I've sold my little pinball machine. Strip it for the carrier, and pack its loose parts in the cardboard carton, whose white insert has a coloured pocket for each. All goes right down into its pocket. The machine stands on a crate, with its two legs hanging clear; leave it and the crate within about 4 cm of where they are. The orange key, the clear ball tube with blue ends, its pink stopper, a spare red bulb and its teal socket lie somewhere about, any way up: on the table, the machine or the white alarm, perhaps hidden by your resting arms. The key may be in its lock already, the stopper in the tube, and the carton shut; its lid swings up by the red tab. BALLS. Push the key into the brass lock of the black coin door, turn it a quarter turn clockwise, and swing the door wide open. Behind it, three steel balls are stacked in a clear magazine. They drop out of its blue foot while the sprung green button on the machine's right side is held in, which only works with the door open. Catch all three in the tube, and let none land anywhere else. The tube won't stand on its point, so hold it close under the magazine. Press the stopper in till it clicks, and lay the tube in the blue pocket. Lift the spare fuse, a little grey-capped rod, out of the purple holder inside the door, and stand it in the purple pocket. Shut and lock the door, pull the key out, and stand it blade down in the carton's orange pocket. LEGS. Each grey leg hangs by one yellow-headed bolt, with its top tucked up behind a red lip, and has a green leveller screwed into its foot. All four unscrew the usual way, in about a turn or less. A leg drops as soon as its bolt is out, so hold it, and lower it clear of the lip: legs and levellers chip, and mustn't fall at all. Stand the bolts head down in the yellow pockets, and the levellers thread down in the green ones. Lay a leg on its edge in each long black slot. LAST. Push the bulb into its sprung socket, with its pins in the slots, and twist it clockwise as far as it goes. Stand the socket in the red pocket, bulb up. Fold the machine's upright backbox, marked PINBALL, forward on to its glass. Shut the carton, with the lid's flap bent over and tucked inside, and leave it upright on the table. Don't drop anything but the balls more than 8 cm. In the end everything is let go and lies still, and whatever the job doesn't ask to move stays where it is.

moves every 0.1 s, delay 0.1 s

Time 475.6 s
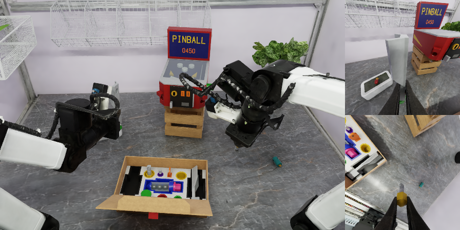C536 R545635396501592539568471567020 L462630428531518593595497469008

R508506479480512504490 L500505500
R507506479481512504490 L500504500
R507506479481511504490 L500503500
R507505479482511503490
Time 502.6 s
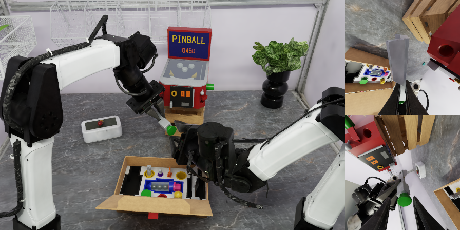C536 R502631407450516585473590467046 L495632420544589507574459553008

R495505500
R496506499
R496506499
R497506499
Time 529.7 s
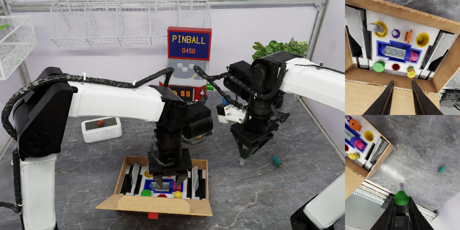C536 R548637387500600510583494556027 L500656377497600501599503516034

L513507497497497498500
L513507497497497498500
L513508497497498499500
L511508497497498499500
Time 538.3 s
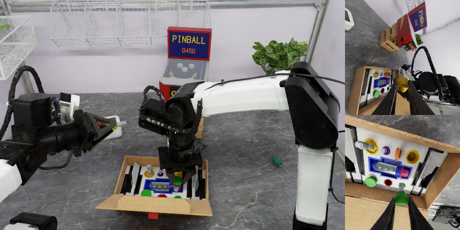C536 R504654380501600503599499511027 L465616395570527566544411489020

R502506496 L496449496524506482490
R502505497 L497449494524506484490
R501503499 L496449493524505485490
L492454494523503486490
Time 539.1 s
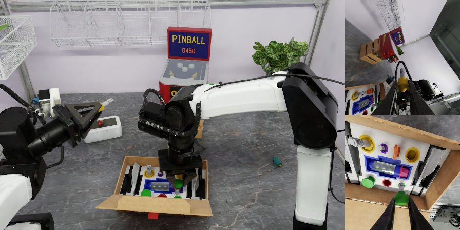C536 R505656379502600502599498510027 L458605398572490569516406469020

L495470492515501493490
L496469492516501494490
L496468491516501494490
L497470490515501496490
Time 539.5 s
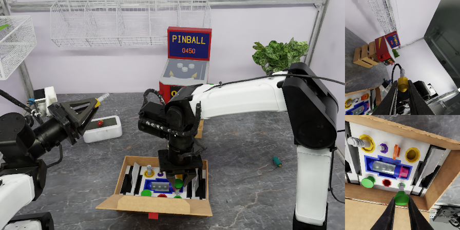C536 R505656379502600502599498510027 L455602399570480568509407464020

L499474490514501497490
L501476489512501499490
L502479490511501500490
L502482491509501500490
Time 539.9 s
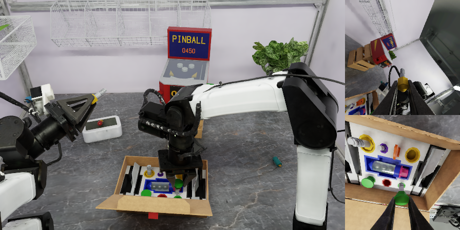C536 R505656379502600502599498510027 L454599399570475567507409460020

L502483491509501500490
L502485493507501500490
L501489495505500501490
L501493497
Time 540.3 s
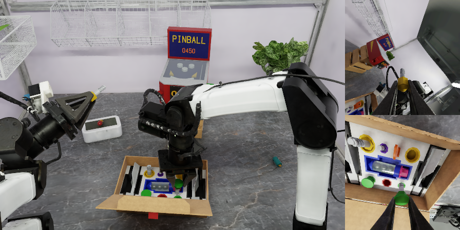C536 R505656379502600502599498510027 L455597398570472566506411455020

L500496499
L500497501
L500498502
L500498501
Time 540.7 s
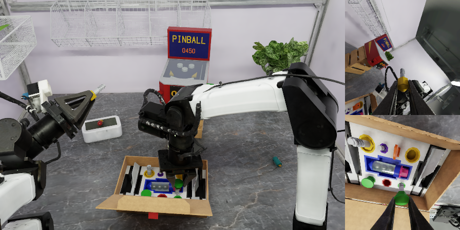C536 R505656379502600502599498510027 L455595396570470565507412453020

hold
L500502501
L500502501
hold
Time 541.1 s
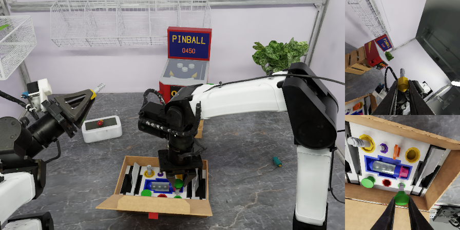C536 R505656379502600502599498510027 L455595397570471565507412453020

hold
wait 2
R501500498500499500490
R501501495
R501502494500498499490
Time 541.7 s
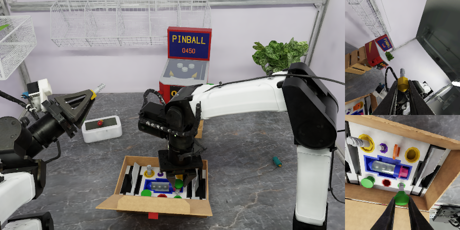C536 R505656379503600502599497510027 L455595397570471565507412453020

R499501494
R498499495
R499499497
R498498499
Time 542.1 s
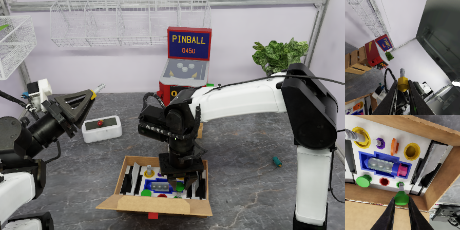C536 R506657378504600501599496511027 L455595397570471565507412453020

R497498499
R497497499
R498497500
R499498500
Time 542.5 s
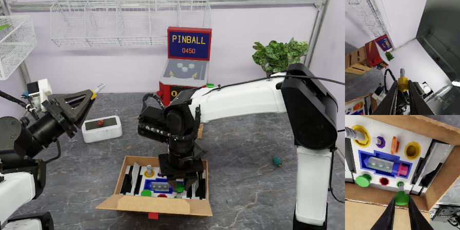C536 R506658377504600501599496512027 L455595397570471565507412453019

R499498501
R499498501
R500498501
R500498500
R500498500
R500498500
R500498501
R500498501
hold
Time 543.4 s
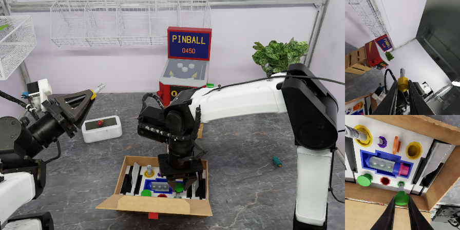C536 R505657377503600501599496512027 L455595397570471565507412453019

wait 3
R500501500499499499490
R500503499
R500505497499499498490
R500507497498499497490
R500510497498499497490
R500513498498499497490
R500513498498499497490
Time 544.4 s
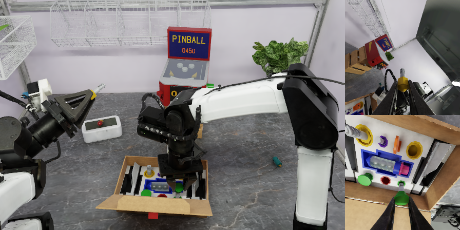C536 R505657377503600501599497513027 L455595397570471565507412453019

R501516499498499497490
R502518500498500497490
R502519500498500497490
R501519501498500497490
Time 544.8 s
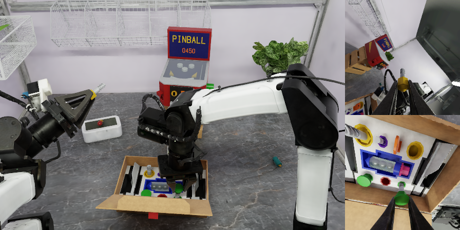C536 R505658377503600502599497513027 L455595397570471565507412453019

R500500500500500500490
R500500500
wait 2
R500497503500500501490
R501494505501501501490
R501491507
R501488508501502502490
R501489507
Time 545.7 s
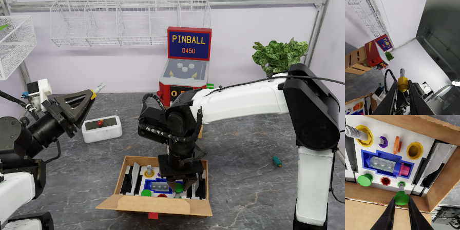C536 R505658377502600502599498513027 L455595397570471565507412453019

R501491506
R500496502500500500490
R499500500499499499490
R498502498
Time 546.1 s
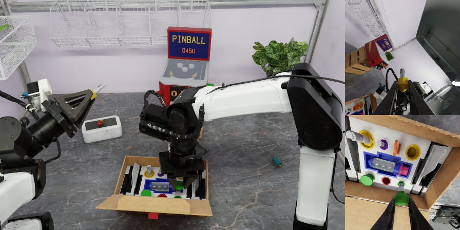C536 R505656378501600503599498512027 L455595397570471565507412453019

R499501499
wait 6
R498502500
R499502500
R499503500
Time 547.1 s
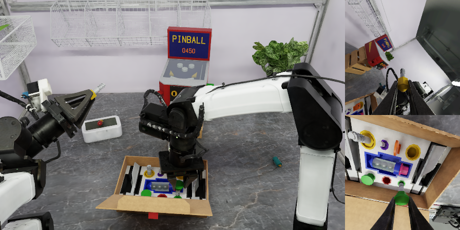C536 R505656378501600503599498512027 L455595397570471565507412453019

R500503500
hold
hold
hold
